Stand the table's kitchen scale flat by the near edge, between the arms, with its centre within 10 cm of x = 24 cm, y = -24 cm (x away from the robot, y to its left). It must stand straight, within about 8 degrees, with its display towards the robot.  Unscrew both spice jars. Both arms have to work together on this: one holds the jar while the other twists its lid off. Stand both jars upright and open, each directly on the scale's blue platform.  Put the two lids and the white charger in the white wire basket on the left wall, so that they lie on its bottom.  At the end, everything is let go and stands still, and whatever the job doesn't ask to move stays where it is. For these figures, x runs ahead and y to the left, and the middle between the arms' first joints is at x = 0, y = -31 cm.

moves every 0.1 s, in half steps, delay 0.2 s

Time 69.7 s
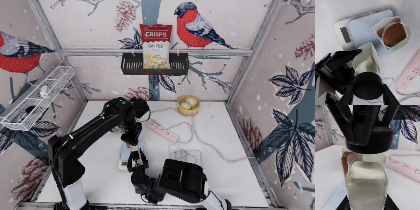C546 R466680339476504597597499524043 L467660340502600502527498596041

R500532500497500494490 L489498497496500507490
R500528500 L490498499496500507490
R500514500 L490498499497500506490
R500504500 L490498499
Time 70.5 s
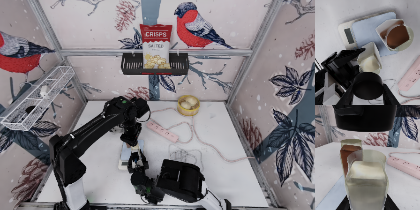C546 R466683339476506597597498524043 L466660339500600499527501596041

R500504500
hold
hold
R501504499
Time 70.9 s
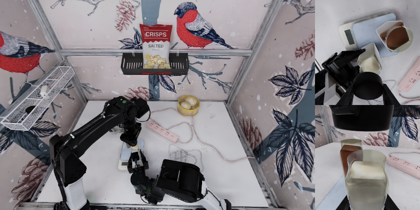C546 R466683339476506597597498524043 L466659339499600499527501596041

hold
hold
R503504500
R503504500
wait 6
R501504499499500499524 L492492500494500486490
R501504499499500499524 L482482499487498473490
R501504499499500499522 L469470500487500459490
L460458497490500451490
R504492482494500497500 L450454499503506466490
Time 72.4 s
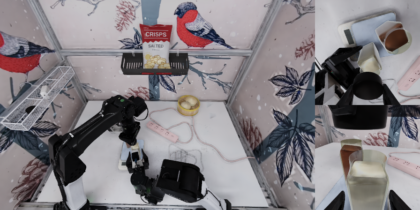C546 R466683339476506597597498524065 L464659341504600496526503597041

R507482462490500496500 L446454509514508483490
R520454452487492496507 L444468514521510504490
R528420449486486500507 L439478519521508518490
R531418463487486501500 L444482517520506520490
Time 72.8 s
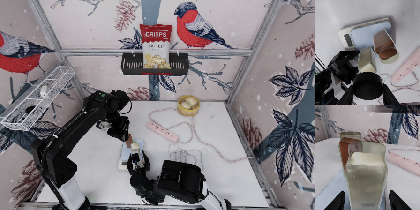C546 R467685337476510596597495525066 L455654344516599497525498597041

R537432477486478500509 L431476522524504527490
R541454481484468493509 L418468526527502532490
R554470480483462489513 L405460527530502538490
R555466481483460492508 L400452530531500539490
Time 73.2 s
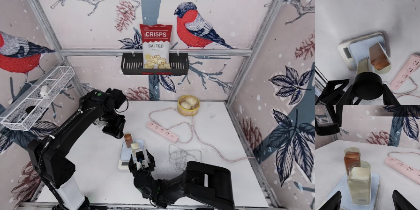C546 R473673331468515593594498533077 L447654348506600504529494596041

R545476474486462494510 L398446526531500542490
R538490467487462493506 L397440525530500544490
R518502470490472493500 L398436520529498545490
R506504480494480494500 L398434517527498547490
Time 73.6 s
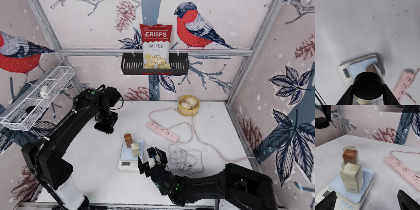C546 R483667329454523586588499547091 L434651352487598516531489594041

R494498489499488496500 L398430512526496548490
R497494494500492497500 L398426506526496548490
R500490497 L400420502524494549490
R500486500 L400414499523494548490
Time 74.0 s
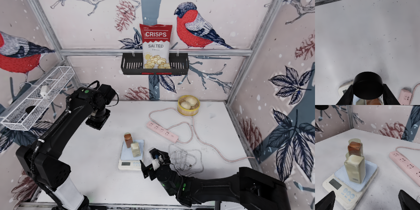C546 R485669326447528580583499555093 L421645356467591525534487593041

R501484501 L418426498520494539490
R501486501 L419424493519494541490
R500492500 L419418488519492544490
L428424488516492538490
